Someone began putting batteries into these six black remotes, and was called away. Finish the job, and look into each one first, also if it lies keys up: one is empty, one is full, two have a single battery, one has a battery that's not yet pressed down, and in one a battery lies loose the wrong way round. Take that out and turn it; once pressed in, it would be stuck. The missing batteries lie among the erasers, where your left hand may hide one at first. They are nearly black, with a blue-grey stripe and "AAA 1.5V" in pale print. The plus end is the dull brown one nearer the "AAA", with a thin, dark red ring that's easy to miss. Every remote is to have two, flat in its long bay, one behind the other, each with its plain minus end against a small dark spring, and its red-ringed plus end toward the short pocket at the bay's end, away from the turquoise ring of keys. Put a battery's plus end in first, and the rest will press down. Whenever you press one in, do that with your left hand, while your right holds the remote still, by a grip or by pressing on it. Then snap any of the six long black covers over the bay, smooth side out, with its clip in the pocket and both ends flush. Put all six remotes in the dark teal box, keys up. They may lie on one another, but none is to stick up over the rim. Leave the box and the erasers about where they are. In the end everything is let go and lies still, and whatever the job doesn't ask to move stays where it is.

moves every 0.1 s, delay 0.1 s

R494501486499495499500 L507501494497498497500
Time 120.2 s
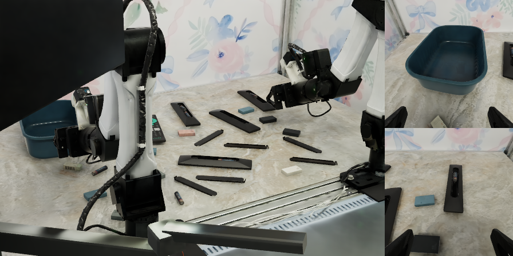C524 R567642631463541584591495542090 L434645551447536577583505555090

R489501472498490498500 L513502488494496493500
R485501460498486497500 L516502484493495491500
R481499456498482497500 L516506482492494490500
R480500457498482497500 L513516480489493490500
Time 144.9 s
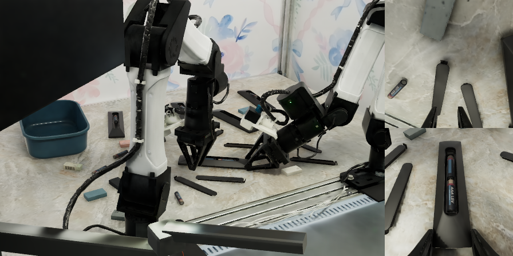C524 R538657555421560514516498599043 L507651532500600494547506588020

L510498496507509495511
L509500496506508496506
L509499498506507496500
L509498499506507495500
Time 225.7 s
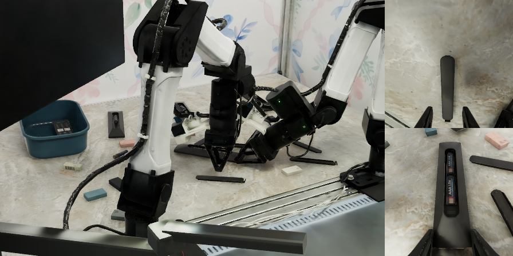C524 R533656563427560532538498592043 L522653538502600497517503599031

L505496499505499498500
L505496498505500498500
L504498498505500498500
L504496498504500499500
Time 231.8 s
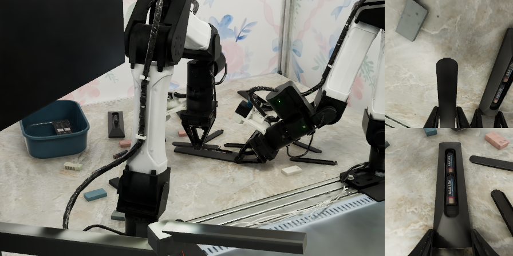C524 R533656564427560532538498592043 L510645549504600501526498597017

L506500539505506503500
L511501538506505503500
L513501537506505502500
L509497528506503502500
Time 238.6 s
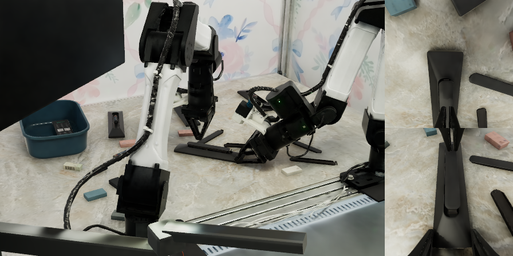C524 R533656564427560532538498592043 L509651573504600506532493595000

L499521497494502501500
L500525496493502501500
L498537492491501502500
L497546489489501503500
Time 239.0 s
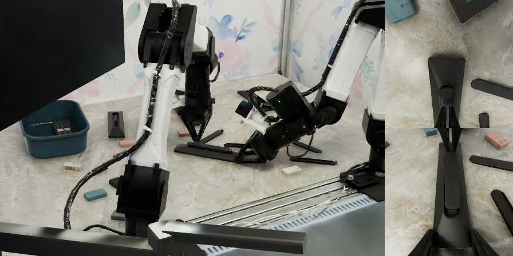C524 R533656564427560532538498592043 L509653573505600504533495594000

L496553485488501503500
L494558481487501504500
L494557482487501504500
L493553482487501504500
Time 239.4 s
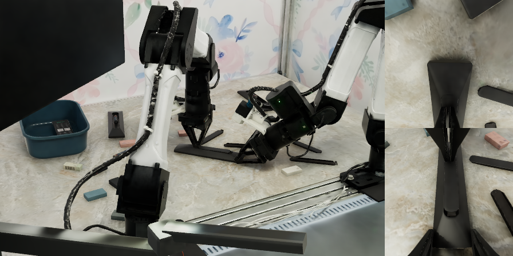C524 R533656564427560532538498592043 L509656572505600502533497594000

L494539486489501504500
L496526491492501503500
L497514495494501502500
L498501501497501502500
L498502501497501502500
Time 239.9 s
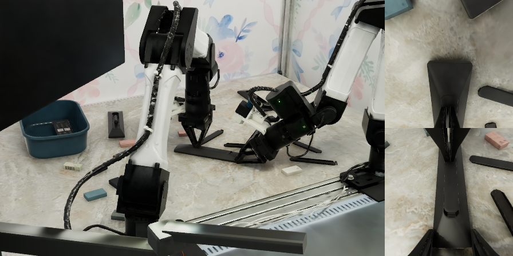C524 R533656564427560532538498592043 L509656572505600501533497594000

L498503500497501502500
L498507498497501502500
L497508497496501502500
L497508497496501502500
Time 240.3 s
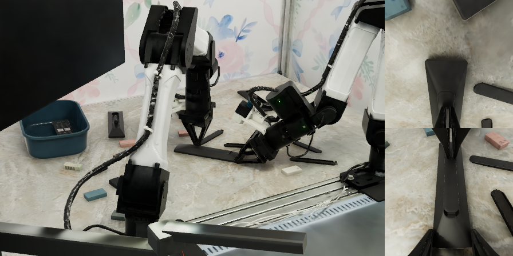C524 R533656564427560532538498592043 L509655573505600502533496594000

L497508497496501502500
L498508498497501502500
L498507499
L498504500
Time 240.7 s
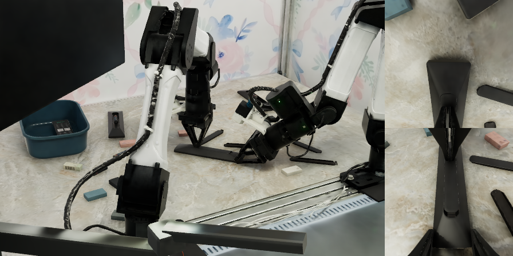C524 R533656564427560532538498592043 L509656572505600500534499594000

L498503500
L498502500
L498502500
L499502500
L499502500
L499502500
L499502500
L499502500
L499502500
L499502500
L499489503503500500500
L499477505506499499500
L499477505506499499500
L499478505506499499500
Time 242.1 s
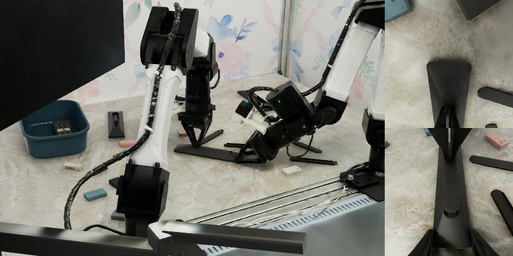C524 R533656564427560532538498592043 L508656572504600500534499594000

L511478500503500492500
L523478496501500486500
L535477491498500479500
L545477487496500474500
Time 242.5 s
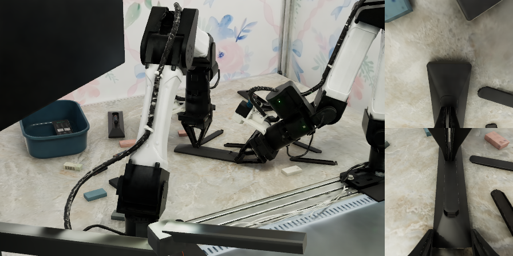C524 R533656564427560532538498592043 L510656572507600498534499594000

L549480485494500472500
L551484484494500472500
L541485487496500479500
L531486490497500485500
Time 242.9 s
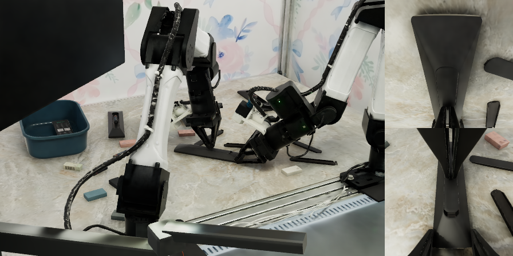C524 R533656564427560532538498592043 L520655568527596492534498594000

L520492494498499490500
L514498495497499492500
L512503495496499494500
L510507494496499495500
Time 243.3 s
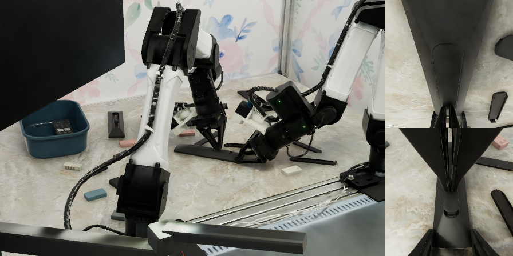C524 R533656564427560532538498592043 L522655567530595490534499594000

L505518492495499498500
L501532490494499501500
L501532490494499501500
L497544486492499503500
L492558481490500506500
L492557482490500506500
L493555482490500506500
L498539486493499503500
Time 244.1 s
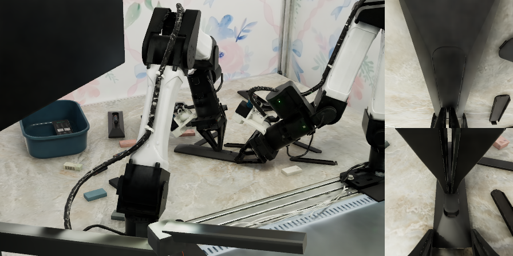C524 R533656563427560532538498592043 L522655567530595490534499594000

L502524490495499500500
L506513493496499497500
L510500495497499495500
L510502494496499495500
L510502495497499495500
L509503495497499496500
L509503495497499496500
L509503495497499496500
L509503495497499496500
L509503496497500496500
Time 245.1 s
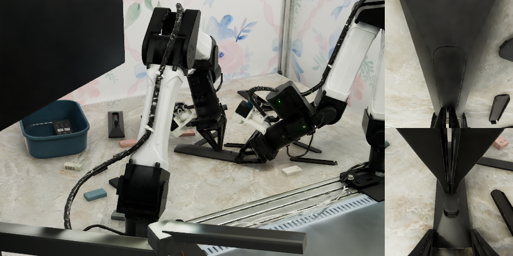C524 R533656563427560532538498592043 L522655567531595490533499594000

L509503496497500496500
L508503496498500496500
L508503496498500496500
L508503496498500497500
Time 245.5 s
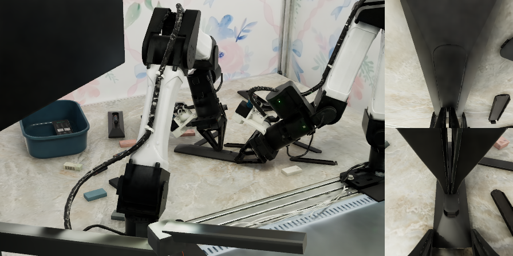C524 R533656563427560532538498592043 L522655567531594490533499595000

L508503496498500497500
L507503496498500497500
L506503496498501497500
L506503496
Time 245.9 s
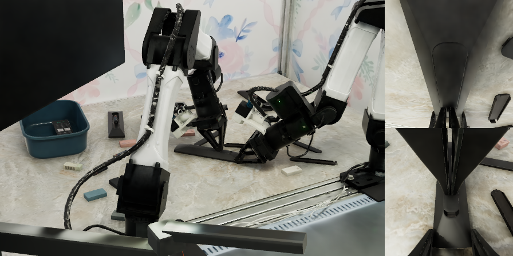C524 R533656563427560532538498592043 L523655567532594490532499595000

L506503496
L506503496
L505503496
L505503496
L505503496
L505503496
L504503497
L504503496
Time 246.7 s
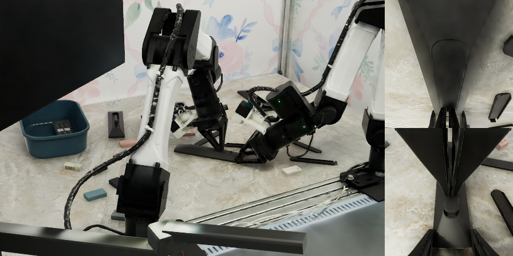C524 R533656563427560532538498592043 L523655567533594489532499595000

L504503497
L504503497
L504503497
L504503497
L502490498500500499500
L500478500
L498464500503500499500
L497450501506500498500
R496488501498500504490 L495444501515500495500
R492476501497501509490 L495438503523500492500
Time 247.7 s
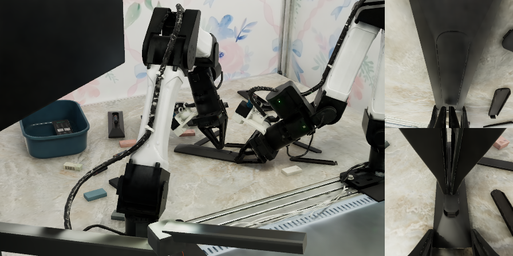C524 R533656563427560532538498592043 L523652567533594488532500595000

R490470500493503514490 L495436504530500490514
R486465501488506520490 L495439511533500489506
R483463502485508524490 L493445515534500489516
R481460504483509526490 L493447517535500489510
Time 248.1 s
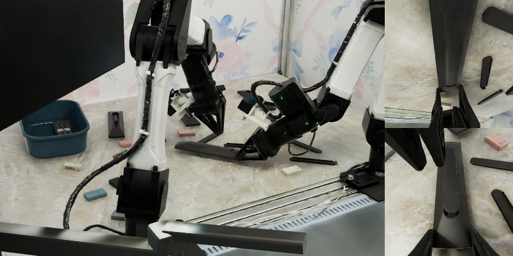C524 R534654563425560529540506591043 L521640563540592506531480593009

R478455503482509529490 L492447517536501489525
R475451503481510531490 L491443517537501489517
R475449503481510532490 L489442518538501489525
R475448503480510531490 L488441517539501489516
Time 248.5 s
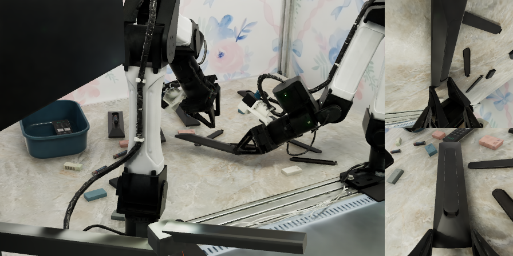C524 R532650563420554526546527584043 L518633563547584528527456586038

R476449504480510530490 L485443515539501489524
R477451504480510529490 L484443514540502489517
R477452504479510529490 L481445513541502490525
R477453503479510529490 L479445512542502490516
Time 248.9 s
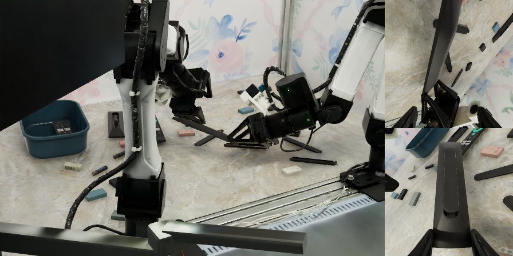C524 R529644563414544525547551572043 L512627563553569549520434573069

R476451502479510529490 L477449511542503491511
R475448502480510530490 L476450510543503491500
R474446503480511530490 L477452509542503493500
R473444504480512530490 L479452507542504494500
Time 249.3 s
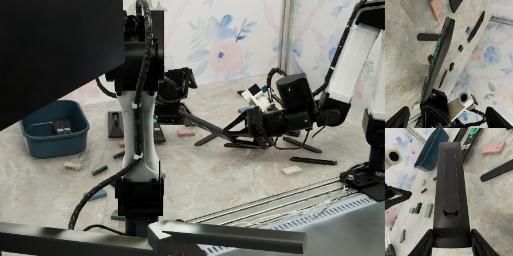C524 R526641563411538525545571554043 L504626563558550565510417555084

R473443505480512530490 L481450508541504495500
R474444506480513530490 L482450507541504496500
R476446506480513530490 L485454508538503497500
R477448506479513529490 L486459507535503498500
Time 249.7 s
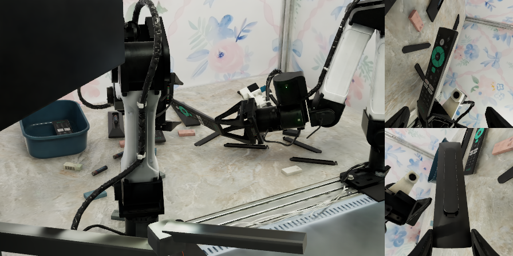C524 R521635563408529528538586534043 L497625564560529574502406534084

R478447506479514529490 L488461509533502499500
R479447507479514529490 L489461510532502500500
R479447506480514529490 L497466516529502501500
R481451507480514528490 L503471521526501502500
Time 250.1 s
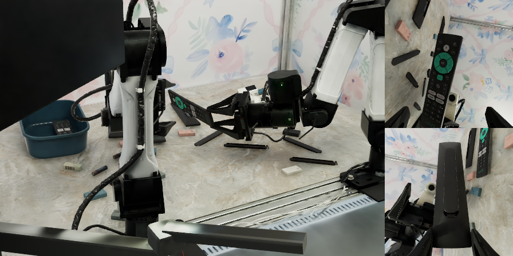C524 R516630563408521533526596513043 L493627567562514578496402520084

R486457506485511524490 L504469517522501503500
R492463507490508520490 L502462512521500504500
R496467506495506516490 L498455508521499505500
R496470505498504514490 L502458513518499505500
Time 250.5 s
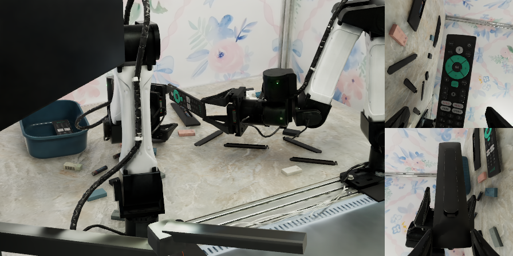C524 R513626564409515539516599498043 L494629571563508577495401514084

R496471503499503513490 L507463517516499504500
R495471502499502512490 L510466520514499504500
R496473502500502511490 L506470516513498503500
R497478501500501509490 L502471514512497503500
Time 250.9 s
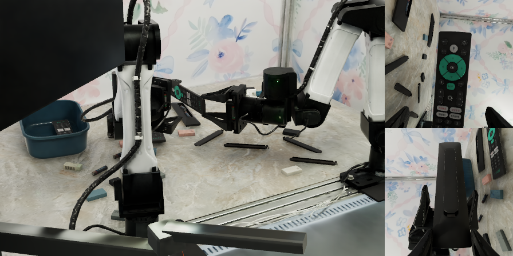C524 R512623564410512541511599496043 L497627574564505576496401510084

R499485500500500506490 L501471514512497502500
R500492499500500503490 L502470514512497502500
R500496499 L503470513512498502500
R500497499 L501469511513498503500
